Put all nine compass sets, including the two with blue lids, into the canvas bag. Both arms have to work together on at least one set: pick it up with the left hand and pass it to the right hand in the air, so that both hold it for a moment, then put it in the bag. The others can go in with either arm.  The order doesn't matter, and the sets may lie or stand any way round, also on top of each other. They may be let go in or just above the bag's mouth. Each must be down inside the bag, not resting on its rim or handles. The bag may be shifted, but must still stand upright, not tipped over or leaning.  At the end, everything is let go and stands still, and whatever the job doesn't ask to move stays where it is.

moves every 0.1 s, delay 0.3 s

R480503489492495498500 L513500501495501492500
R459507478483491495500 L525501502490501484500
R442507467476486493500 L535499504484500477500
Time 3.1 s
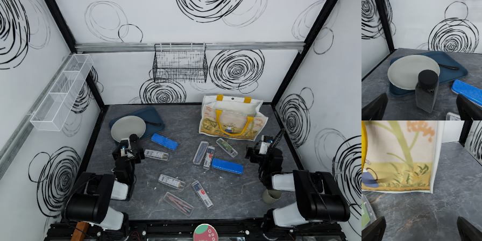C550 R596705376505541591599508491093 L437692373485515598599501515094

R441509462472485491500 L536502505478497473500
R446514455466486489493 L532515505468494473500
R448519448463487487493 L528526503461493474500
R449517442461487486488 L525532505456491476494
R452514438462488485491 L525535507453490477494
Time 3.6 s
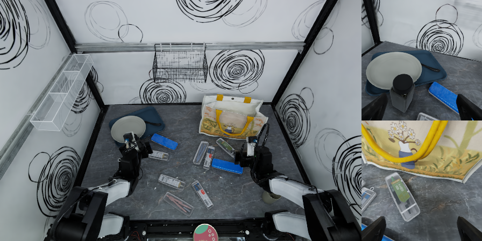C550 R572704367488560579599502513091 L451685378494528596597477512094

R454511436462489484487 L526540509450488478492
R456510434462490483491 L526540507449487478495
R458506434464491482492 L525540505451483480493
R459503435465492482500 L524539502452479482495
R460500434466493483500 L523539497454476485500
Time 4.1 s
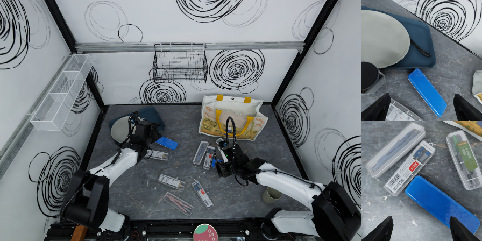C550 R542706344485591539591498541070 L463691392501572569582460541083

R462498435467494483500 L521537494456473487500
R481498452476498487500 L519536489459471489500
R499498469485501491500 L519534486462471491500
R513498482491503493500 L512525479470479495500
R512497490495503495500 L505516474478487498500
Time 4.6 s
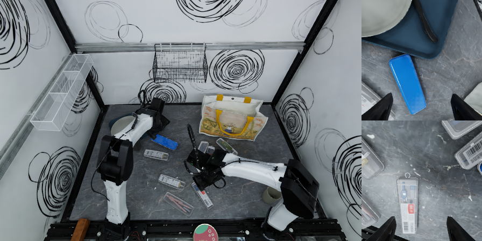C550 R522706326496600506584500554067 L473700402504593536560470574080

R508497494496502496500 L498508471484493500500
R506497496497502497500 L498503478490496501500
R504497497 L499502485493497501500
R502498499 L499501487494498501500
L499501489495499501500
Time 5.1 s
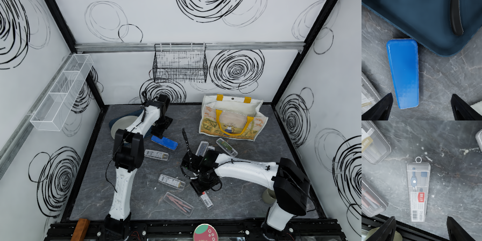C550 R525706322502600500585498553067 L476706401505598517545483588080

L500501493496500501500
L500500496
hold
L500504499
L500505500
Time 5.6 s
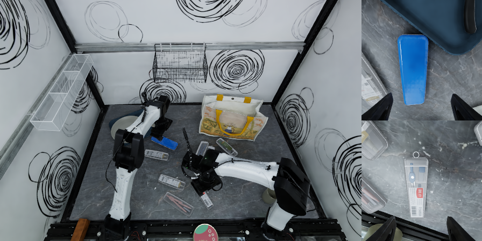C550 R526705321503600499585498552067 L476706398504599513543487589080

L500504500
L500503501
hold
hold
hold
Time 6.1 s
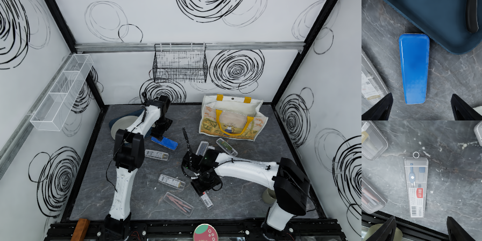C550 R526705321503600499585498552067 L476707397504599511544488589080

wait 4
R495516498500501500500
R491533496500503500500
R493542496
R498544495
R499533496501501501494
R497524497502500502494
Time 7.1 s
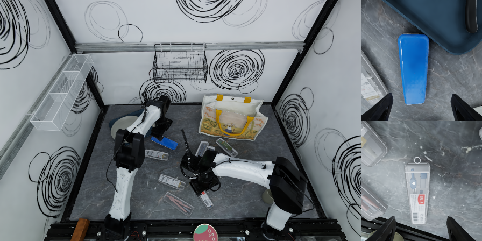C550 R524712322504600499587498550067 L476706397504599512544488589080

R497520497501500502487
R499521497501500501490
R501520496500500500488
R503518495500499499493
R504516495500499499487
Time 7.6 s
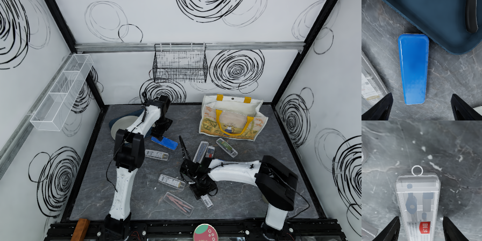C550 R523721322502600499587499549052 L476706397504599512544488589080

R504517494499499498490
R504513494499499498483
R505509493499499498487
R505496496499499499464
R506482498500499500464
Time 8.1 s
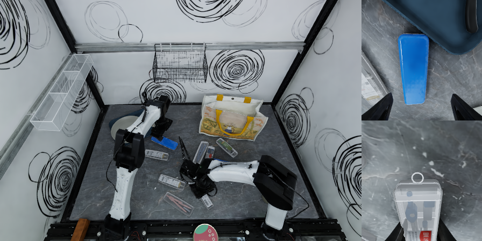C550 R523722322501600500588499548037 L476706397504599512544488589080

R509463513505497505464
R510443528510495511490
R512426549518492518490
R515419560523490521490
R519419565528487519490
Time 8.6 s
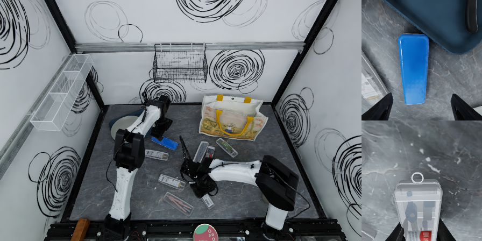C550 R525713327495600504587502548037 L476706397504599512544488589080

R519420568531485518490
R518418572535484516490
R517414575538483515490
R517412576540483513490
R518409575542483511490
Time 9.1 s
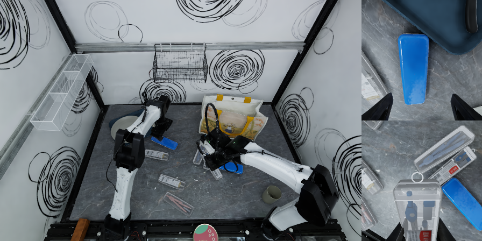C550 R535687352473591531584506554037 L476706397504599512544488589080

R519410573542483507490
R520413571542484505490
R520423569538485502490
R522434566535486500490
R523447560529486498490
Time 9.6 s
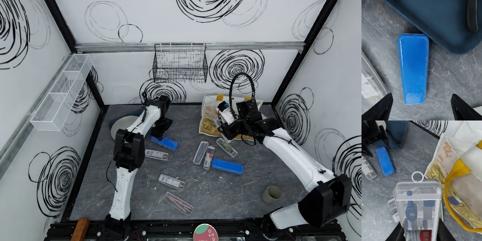C550 R548658382459567562578491562037 L476706397504599512544488589080

R523455555526486497490
R522471548520486497490
R521486543515486498490
R519507536508486500490
R517522532503486502490
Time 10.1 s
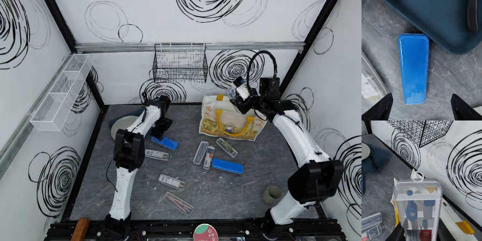C550 R562644408453548574572472563037 L476706397504599512544488589080

R507516519503488502490
R497503507504491502490
R490488498506493501490
R489480496507494501490
R490481497507495501490
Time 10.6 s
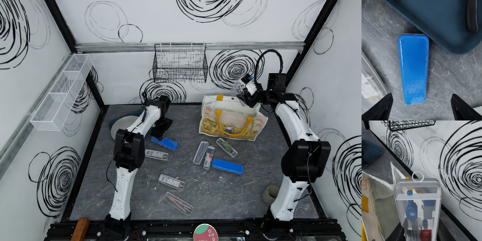C550 R573655421447549569567475569037 L476706397504599512544488589080

R490481497507495501490
R492482498507496500490
R494483499506497500490
R496485499505499500490
R499487499504500500490
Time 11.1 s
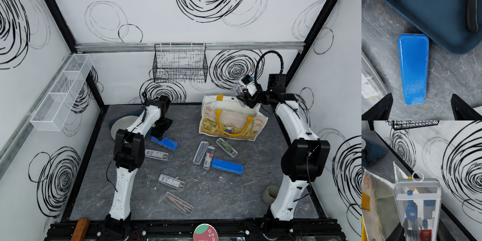C550 R571654420444547568565474572037 L476706397504599512544488589080

R500492499
R501497499
R501502500
R501506500
R501506500
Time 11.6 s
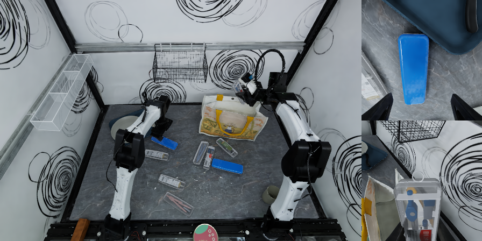C550 R570649420443543570564470571037 L476706397504599512544488589080

R501506500
R501506500
R501505500
R501505500
R501505500
R501505500
R501505500
R501504500
R501503501
R501502501
hold
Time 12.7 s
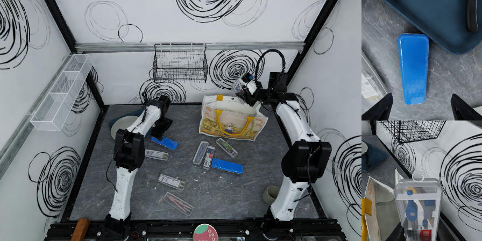C550 R570650420443543569564470571037 L476706397504599512544488589080

R501501500499500500537 L501516497497501501500
R501501500499500500537 L502531494493503503500
R503500498499500500530 L501541494491502503500
R504499496 L501544495490502503500
R499511474493498495500 L501532497493501502494
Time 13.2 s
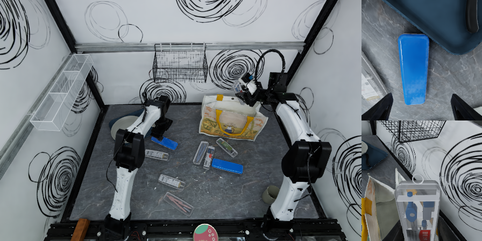C550 R570650420443543569564470571072 L476711397503600508545492589080

R492522451488495491500 L502519500496501501494
R488533431483493487500 L501511498498500501492
R487536423481492485500 L501510496499500500495
R485541422481491483500 L500513495499500500491
R488548423480491483500 L500517495499500500494
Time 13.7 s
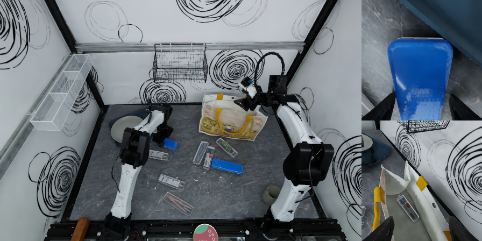C550 R568656406444555562559475577072 L476723396500600500546500589071

R492556427479491482500 L500522495499500500489
R495558431480491482500 L501527496499500500492
R497561438481491482505 L501527496498500500487
R498562443482490483505 L501528497498500500491
R499563450483491484500 L502521497498500500484
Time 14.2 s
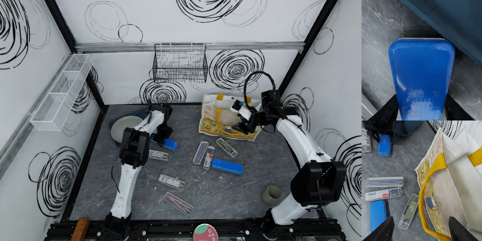C550 R563670381449575542547483587072 L476723395500600500546500589057

R500563455484491484500 L503515497498500500487
R501562459486492485500 L503501497499500500460
R502560464487492486500 L506487497501501500460
R503541478492494490500 L516464502512504500460
R503524490496496493500 L525441506522507500490
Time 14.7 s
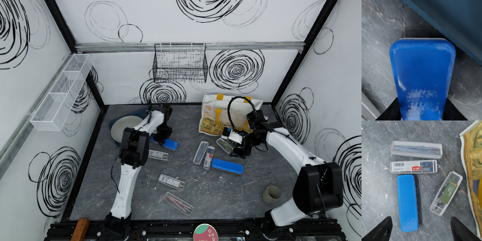C550 R561695360461590517534497594076 L475723395500600500546500589050

R503511498498498496500 L535415511536510499490
R502508497498498497500 L540394519548512498490
R502508495497498498500 L543385525556514498490
R502508494496498498500 L544386529560514498490
R502508494496498498500 L545390529562514500490
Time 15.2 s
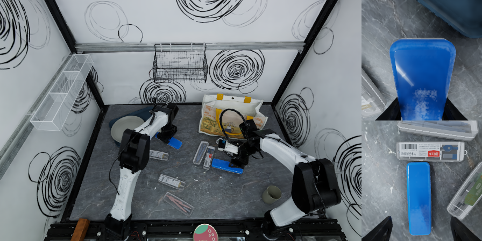C550 R561703356467594512531498595076 L488703394501596528557476578050

R501506494497499499500 L546389528564514502490
R501503495 L548384527565513504490
R501501495 L548375524566511505490
R500500497 L547372520565507507490
L544371515563504509490
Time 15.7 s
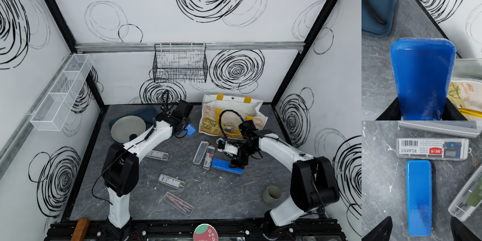C550 R562705355468594510529500596076 L508671400513559580575441531050

L542380511558500511490
L541392511553497513490
L542411510547495514490
L541425508541493515490
L541444509535496513490
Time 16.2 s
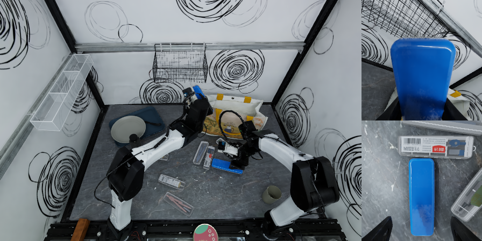C550 R562705355468594509529501596076 L531638407519503598586451485050

L541460510530499512490
L540487513522507511490
L544508516516515511490
L546534516507528509490
L546550518501537506490
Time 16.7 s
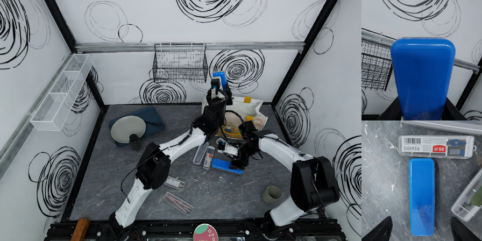C550 R562705355469595509529501596076 L550630414522475594593477472050

L530535512500530503490
L517510504501520499490
L510485493504513495490
L505468489506509493490
L504466489507507492490
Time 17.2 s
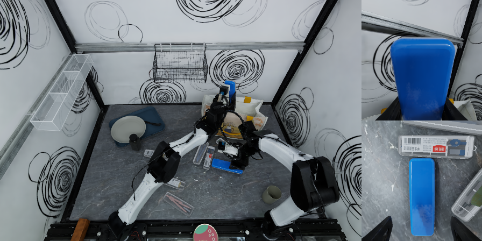C550 R562705355469595509529501596076 L561653423548485586585486450050

L502467490506505492490
L499468492506503492490
L498472493505502494490
L497478494504501496490
L497482496503500497490
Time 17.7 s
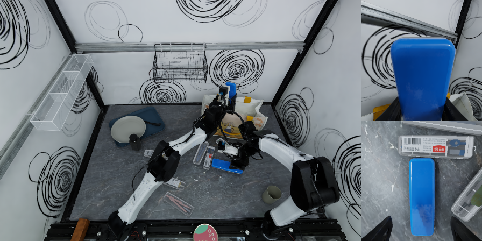C550 R562705355468594509529501596076 L563650421554481582581484444050

L497485497
L497488498
L498493498
L499498499
L499502501
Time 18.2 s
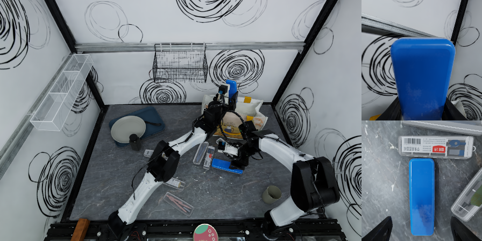C550 R562705355468594509529501596076 L563645420554476581580483442050

L500507502
L500508502
L500508503
L500508503
L500508502
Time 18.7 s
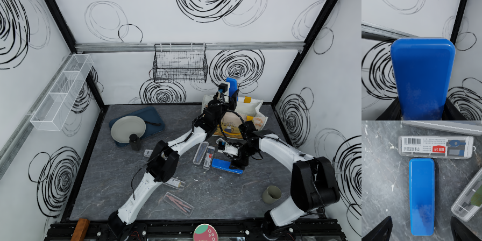C550 R562705355468594509529501596076 L563643420553475581580483442050

L501508502
L501508502
L501507502
L501507502
L501507502
L501506501
L501505501
L501505501
L501505501
R498517501 L500505500499500501535
R495533502500499500500 L500505500500500501535
R494542503 L499505498500500501530
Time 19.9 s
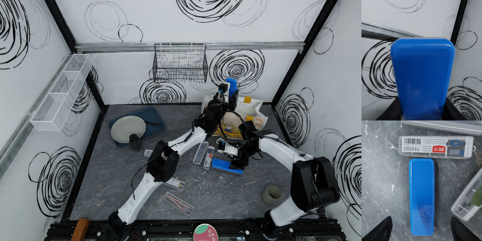C550 R562705355468594509529500596077 L563644420553476581580483442052

R494543506 L497504496
R495533509 L484509492497498512500
R496524510 L471508487496495522500
R497520509502500500487 L456501480496496531500
R498522506501500500487 L449492477498497534500
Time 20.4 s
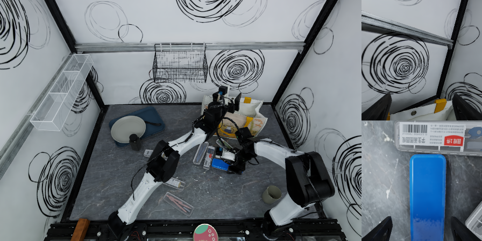C550 R560718353468595507528502596077 L562655419555487583582487444084

R500522503500500499485 L442502477497500539500
R500520501499500499492 L440518479495502542500
R501517500498500499487 L440536476491506545500
R502518499498500498491 L442546472489510547500
R503514499498500498484 L442549468486514547495
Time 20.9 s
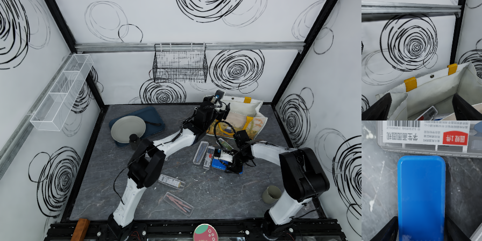C550 R559721355467594510528499596057 L544655410552512584583516446084

R504510499498500497487 L441548466485517546495
R506495500498500498460 L439548464483520544494
R509481501499501498460 L437551461481521543500
R511453513504502500460 L437554458478523541495
R511426525509502501490 L437554456475525539500
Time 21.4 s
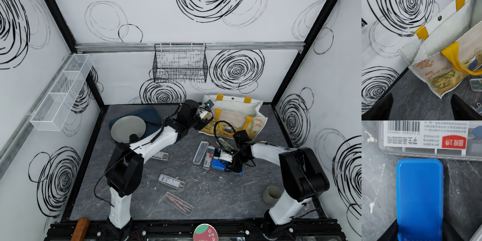C550 R559721356466594511528499596049 L521670401544552573558546433078

R510403542517503504490 L436553454472526536500
R508396546520502505490 L436548454471526533500
R508398546520502506490 L438545456469526529500
R507400547520502507490 L440547456467526527500
R508405551521502509490 L441551455464524526500
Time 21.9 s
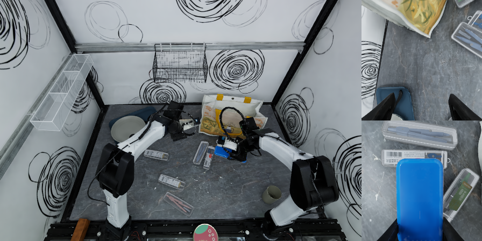C550 R561694367464589527532485593049 L495688389525586545516542411074

R508412556521502510490 L442549454463523524500
R508430560518501513490 L460532464473517517500
R509442563517500515490 L475515474482511510500
R510457562515499518490 L489503482490507505500
R510464563516498521490 L494500487493504502500
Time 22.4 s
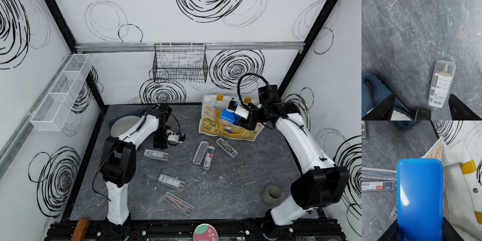C550 R563654389455571555540461583049 L475705378503600508485508402074

R509477558515496524490 L495500490494502502500
R508486553514495526490 L496500490494501501500
R507501544512494528490 L496500492495501501500
R507513537509494529490 L497502494496500501500
R504512526507495521490 L498503496497500500500
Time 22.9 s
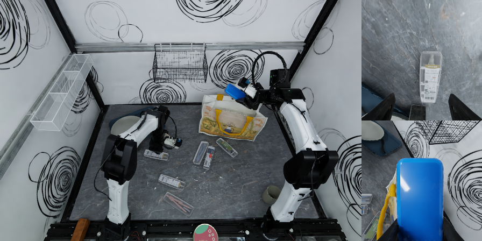C550 R567645410440549563550462578049 L473705375500600502479502402074

R502501520507497513490 L499502498
R501488513508498506490
R502485509508499503490
R503491508506499501490
R504493508505500500490 L502501500
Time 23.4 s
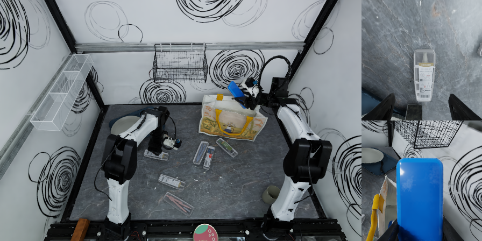C550 R568650417428531562555472579049 L471705374499600499478499402074

R504496507504500500490 L502501500
R504498507
R504499505
R503499503
R501499501
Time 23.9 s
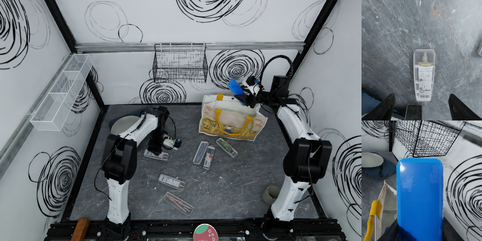C550 R568649419427528562555470578049 L472705374499600499478498402074

hold
hold
hold
hold
hold
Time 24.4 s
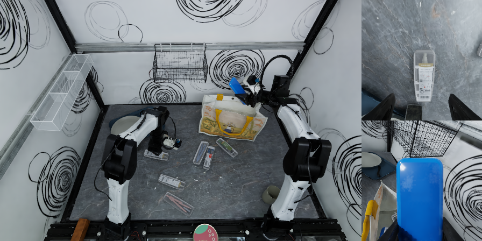C550 R569648419427527563555469578049 L472705374500600499478499402074

hold
hold
R500501500500501500536 L500517496
R501501499500501500536 L502534492500501500500
R503500498500500500530 L502541493
R504500496 L504537501
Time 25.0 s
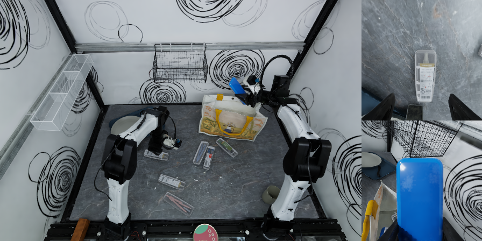C550 R569648419427527563555469578054 L472706374500600499478499402074

R510513469496503500500 L505525509504501499493
R514525442493505499500 L505520509504501499493
R517534420493508499500 L504518506503501499486
R517525417498510498500 L503520504502501500489
R515527425502512498495 L503519503501501500487
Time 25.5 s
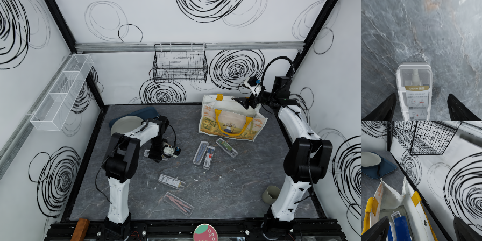C550 R571655413428531562557475578084 L471720371499600497478497402067

R515535433502514499495 L502519502501501500492
R512549445500515501492 L502519500500501500487
R510556455498515503494 L501520498499501501491
R505561471497514504494 L500513497498501501484
R501562482496514505500 L503508497499501501487
